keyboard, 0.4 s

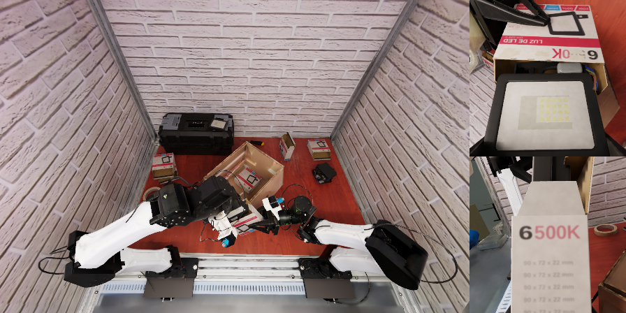R 71 687 252, -99 1 -10, -10 21 97, 37. L -16 584 269, 43 79 44, -81 55 -20, 90. Camera 893, 1 78 63, 100 -2 0

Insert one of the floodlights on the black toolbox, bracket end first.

R> x2 L> d15 r10 w3 j1 x41
